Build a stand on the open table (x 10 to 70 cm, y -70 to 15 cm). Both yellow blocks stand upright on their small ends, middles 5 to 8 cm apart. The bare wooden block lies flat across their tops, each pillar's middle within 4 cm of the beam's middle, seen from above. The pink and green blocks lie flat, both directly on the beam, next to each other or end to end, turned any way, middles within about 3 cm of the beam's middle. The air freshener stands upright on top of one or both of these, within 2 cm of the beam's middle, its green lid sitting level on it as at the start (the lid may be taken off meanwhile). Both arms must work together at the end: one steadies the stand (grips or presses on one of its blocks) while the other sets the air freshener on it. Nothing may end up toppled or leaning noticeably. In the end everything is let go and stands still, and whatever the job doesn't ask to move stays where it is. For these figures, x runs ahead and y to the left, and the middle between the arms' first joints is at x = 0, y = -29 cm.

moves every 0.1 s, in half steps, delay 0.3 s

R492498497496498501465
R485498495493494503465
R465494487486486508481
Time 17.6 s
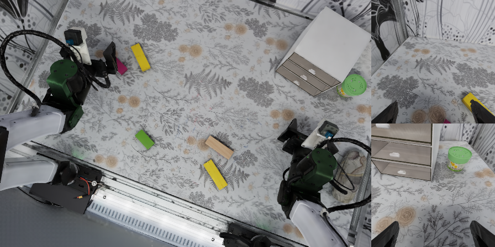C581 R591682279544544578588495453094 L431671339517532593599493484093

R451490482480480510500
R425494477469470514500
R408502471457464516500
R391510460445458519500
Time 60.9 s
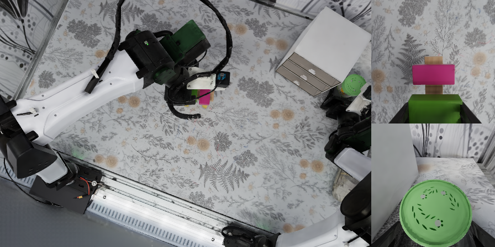C581 R628692309530535589595500468087 L503661301534594498492500400060

hold
hold
R500502500500500500460 L501508502
R499502498500500500460 L501516502
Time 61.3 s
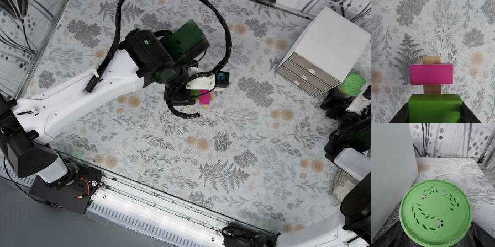C581 R628692309530535589595500468087 L503661301534594496492499400060

R500502500500500500470 L500522504
R500500500500500500486 L500528504
R500500500500500500486 L498532501
R500500500500500500487 L498530501
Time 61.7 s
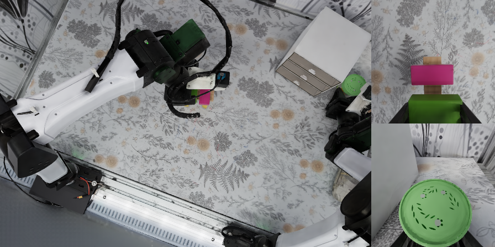C581 R628692309530535589595500468053 L503661301535594496492499400060

R500482500 L498526501
R500468500 L498522501
R500460500 L498520501
R500452500 L497520499
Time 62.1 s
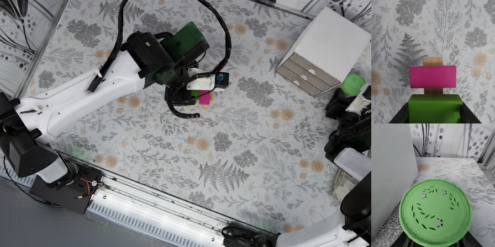C581 R628693309530535589595500468053 L503663301535594496492499400059

R500444500 L497518499
R501440502 L496518500
R501434504505500496490 L496518500
R504432505506500493490 L496518500
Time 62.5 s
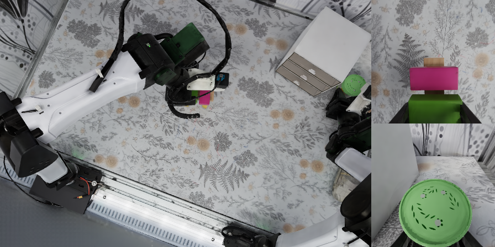C581 R628692309530536588595501468053 L504664302535594497492500400059

R504430505506500493490 L497514499
R504430505508500493490 L498508501
R504432505508500493490
R505438507508500493490
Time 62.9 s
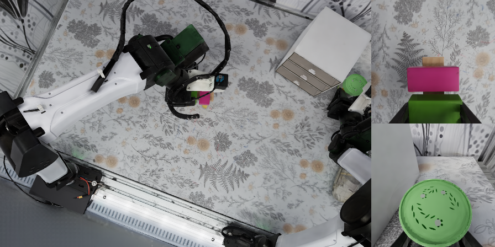C581 R628690309529539587595501468053 L503666301535594496492499400059

R505444507508500493490
R505446507508500493490
R505444507508500493490
R505444507508500493490
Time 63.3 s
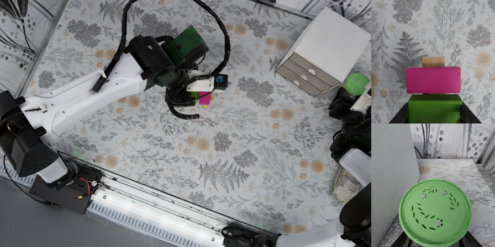C581 R628688308529539587595501468053 L503667302535594496492499400059

R505448507508500493490
R504464505507500495490
R501486504
R500504500
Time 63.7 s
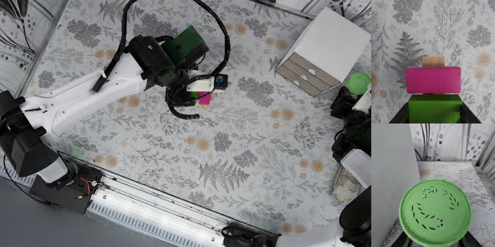C581 R628685309530537588595501467053 L503667302535594496492499400059

R499508498
R497508499
R497508499
R497508499
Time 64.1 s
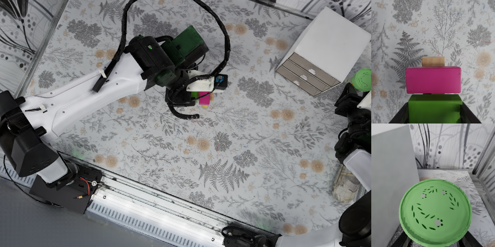C581 R628681309531535589595500467053 L503667302535594496492499400059

R499508498
R497508499
R497508499
R499508498
R499506498
R492500486 L500498500500500500527
R487494471498496501490 L500498500500500500527
R468478439498492501490 L500498500500500500519
R454452417501488497490
R429422403502482495490 L497484499500500494500
R414412398504476494490 L497468499499500487500
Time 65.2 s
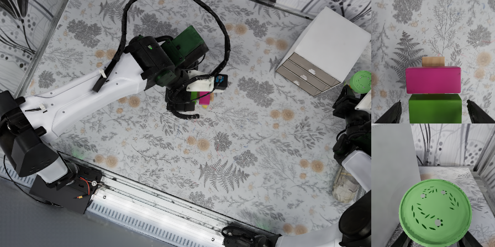C581 R628682308530536588595500467053 L503667302535594496492499400085

R384422409502468495490 L489462500497502469500
R363438421499462498490 L487454499499502451500
R346458443494456502490 L478472500499504434500
R334470458491454504490 L485490506500506421500
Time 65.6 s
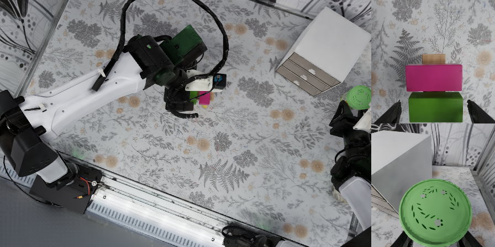C581 R618673294526535590596500473053 L502667302534594496492498400085

R322482477489452506490 L495512508500508416500
R320492487488452507490 L505518513504510415500
R326500498488454507490 L522504513509510415500
R331504506487456505490 L534488515513510416500
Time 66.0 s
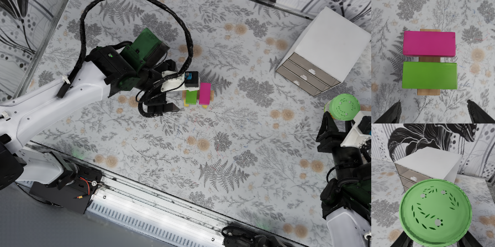C581 R597659285511530595599497490053 L493669301552585493495495400085

R339504514487460505490 L546472515514510420500
R346500522489464504490 L548474514512510425500
R353488530493466503490 L547478510509508434500
R359474539496468501490 L543474507509508439500
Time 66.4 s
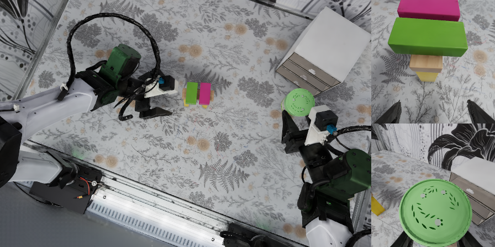C581 R567653286484531594598497518052 L488681300576565491496491400085

R360476542496468500490 L545466506510506443500
R360480542496468500490 L544464505509506445500
R376486539496472500490 L543462501509504450500
R391492533496476500490 L540462498508504454500
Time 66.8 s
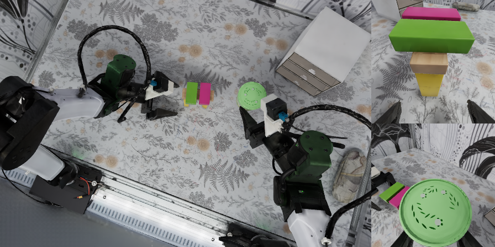C581 R535652291458533585590499544052 L493685301591539491493493400085

R424500525497484499490 L534458494509506462500
R448504520497488499490 L529460491508506469500
R477504513 L523460493508506476500
R492498512 L518466495506506483500
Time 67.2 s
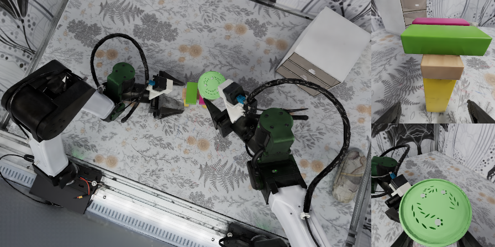C581 R512650296444534575580500560052 L497687303597522492493495400085

R499492509 L515476494506504487500
R499490509 L512482493505504490500
R499490509 L511486494503504492500
R499490509 L511490494502504495500
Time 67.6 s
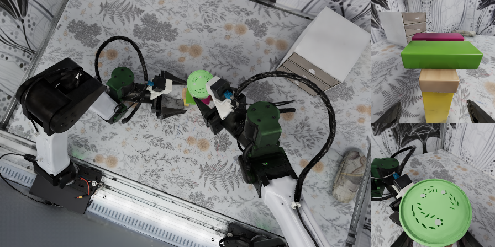C581 R508652297441536573578500563052 L499684303599514492493497400085

R500494506 L509492495
L505496496
R500504500
R500506500
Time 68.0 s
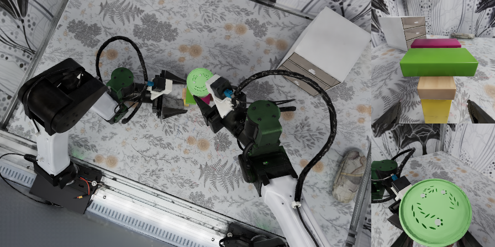C581 R508650298441534573578500563052 L501682302599511491492498400085

hold
hold
hold
hold
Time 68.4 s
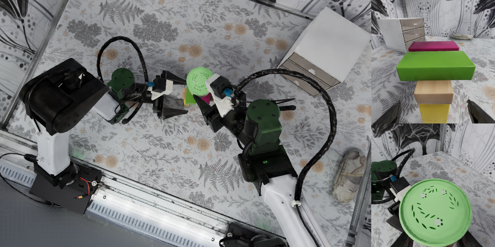C581 R508650298441535573578500563052 L501681302599511491491499400085

hold
L500500500500500500460
L500500500500500500460
L500500500500500500460
L500500500500500500477
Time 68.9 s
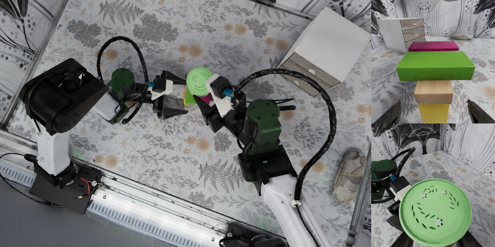C581 R508651298441535573578500563052 L501681302599511491491499400076

L500500500500500500486
L500500500500500500495
L500500500500500500495
L500500500500500500495
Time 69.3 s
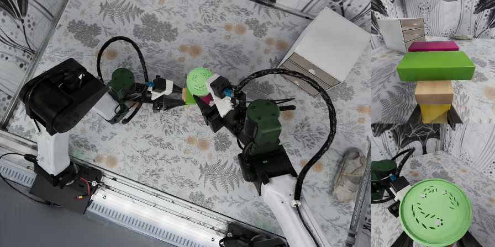C581 R508651298441535573578500563052 L501681302599511491491499400029

R500518500 L500500500500500500505
R500534500
R502536499
R502542495
R502540493
R502538493
R502532493
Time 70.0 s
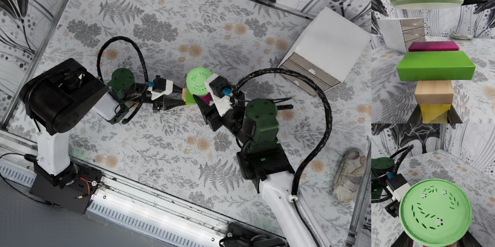C581 R508653299441535573578500563052 L501681302599511491491499400029

R502528493
R502528493
R502528493
R501530491
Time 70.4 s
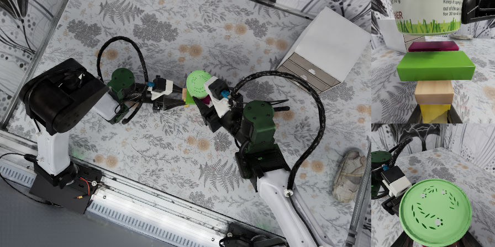C581 R508657299441536573578500563052 L501681302599511490491499400029

R500528489 L500502500
R502526489
R503524490 L501504502
R503522490 L500504500
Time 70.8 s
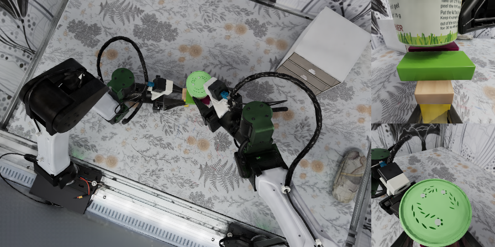C581 R508659299441535573578500563052 L501681302599511490491499400029

R503520490
R502518489 L498504501
R502518489 L498504501
R502520489 L498504501
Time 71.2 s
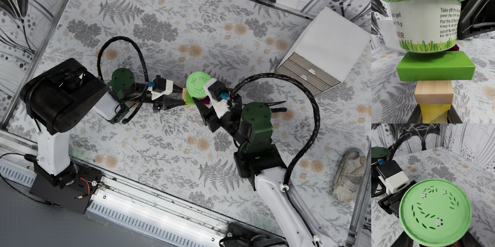C581 R508660299441534573578500563052 L501681302599510490490499400029

R503516490 L498504501
R500508496
L498504501
hold
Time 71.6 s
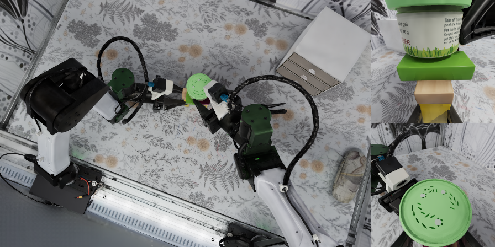C581 R508662298441535573578500563052 L501681302599510490490500400029

hold
hold
hold
hold
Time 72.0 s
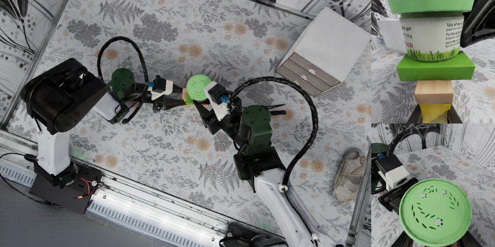C581 R508662298441535573578500563052 L501681302599510490490500400029

R500498500500500500537
R500494500500500500537
R500492500498500501524
R501490497
R507480491
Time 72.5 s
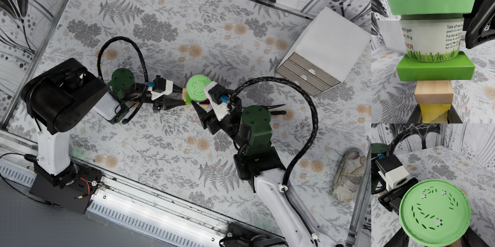C581 R508662298441534573578500563075 L501681302599510490490500400029

R514472482
R531454458
R549446439
R560454422
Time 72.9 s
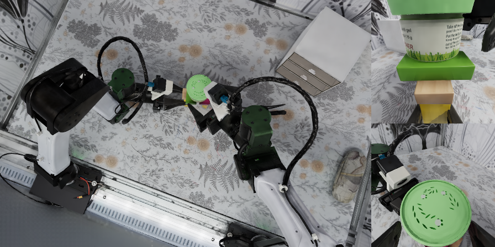C581 R508662298441534573577500563088 L501681302599510490490500400029

R560468415492498497500
R542486431488498496500
R526496445486496497500
R508510465484496497500
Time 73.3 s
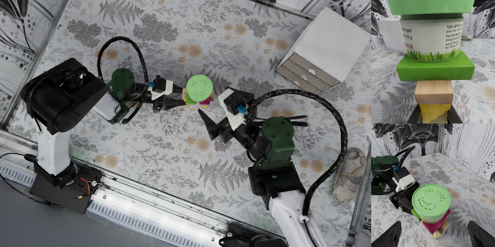C581 R516651291441530575578497562088 L501681302599510490490500400029

R503518475485496499500
R503516484487498501500
R502508489491500499500
R502506489493500498500
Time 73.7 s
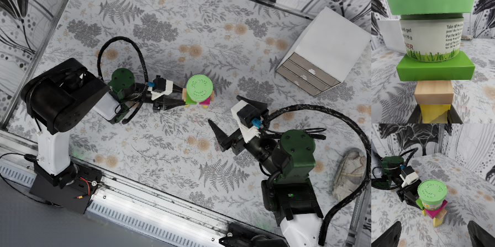C581 R520647284441531574578497563088 L501681302599510490490500400029

R503506490493500498500
R502502493
R502496495
R502494499
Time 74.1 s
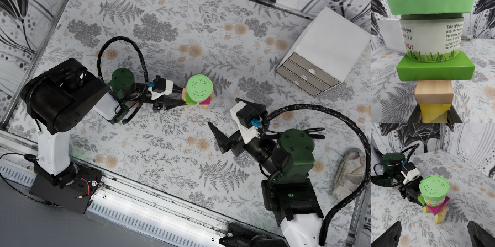C581 R520649283441534573577499563088 L501681302599510490490500400029

R501492502
R499492503
R500492504
R500492504
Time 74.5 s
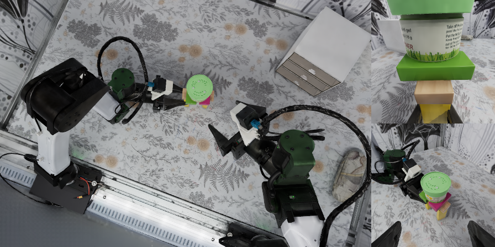C581 R520650282441536572577501563088 L501681302599510490490500400029

R500492504
R501494502
hold
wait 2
L500502500498500501534
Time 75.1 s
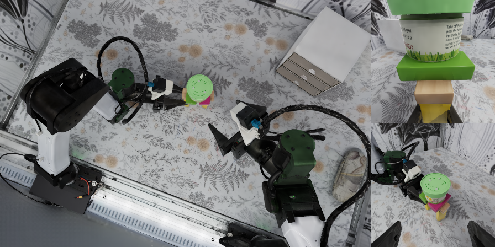C581 R520649282441536572577500563088 L501681302599510490490500400029

L500502500498500501534
L503494501502500499521
L507474506510500492500
L507468506512500491500
L507468506511500489500
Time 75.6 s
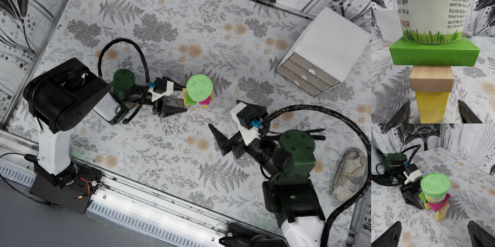C581 R520649282441536572577500563088 L500685301599513490491494401062

L507470506512500491500
L505472507510500492500
L488472509509500495500
L471472509507500495500
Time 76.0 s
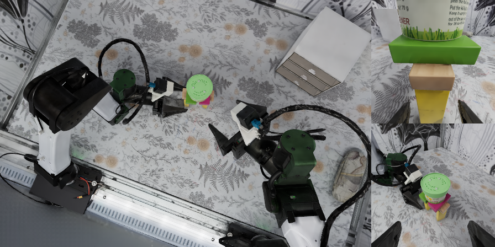C581 R520649282441536572577500563088 L500686301599514490491494401062

L440466506
L409466502
L407454497499506503500
L417448491497508503500
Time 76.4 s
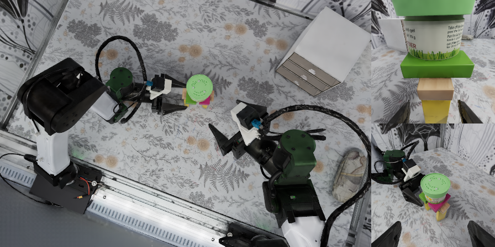C581 R520649282441535572577500563088 L500681302599511491491498400062

L444462481495512504500
L461484476489512506500
L476512477484510508500
L485524478484508508500
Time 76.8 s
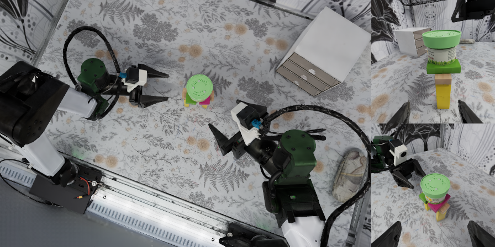C581 R520649282441535572577500563088 L485669307600508495495504400062

L490524480486506508500
L492520484489506506500
L492518486491506505500
L493514488493504503500
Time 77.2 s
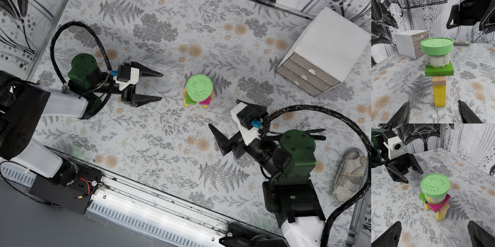C581 R520649282441535572577500563088 L482666305599509493492503400062

L494512489493504503500
L495508493
L499506496
hold
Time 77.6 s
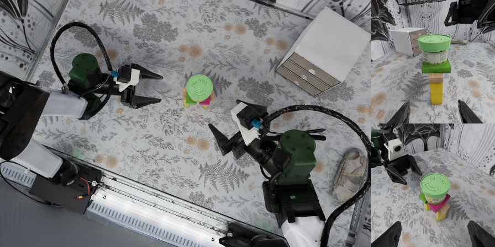C581 R520649282441535572577500563088 L482668304599510491491500400062

hold
hold
hold
hold
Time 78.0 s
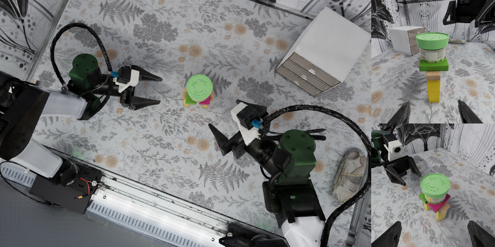C581 R520649282441535572577500563088 L481668303599511489490498401062

hold
hold
hold
hold
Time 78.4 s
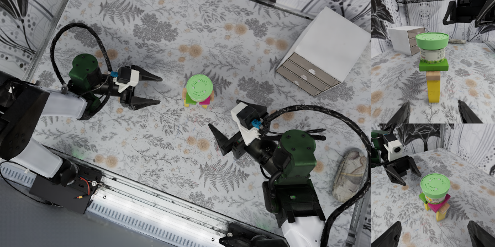C581 R520649282441535572577500563088 L481668303599511489490498401062

hold
hold
hold
hold
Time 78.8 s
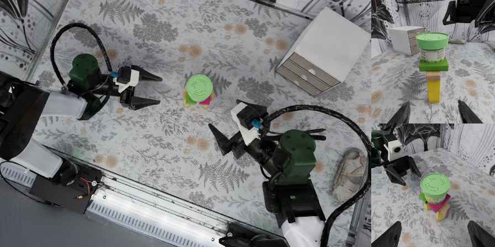C581 R520649282441535572577500563088 L481668303599510489490498401062

done
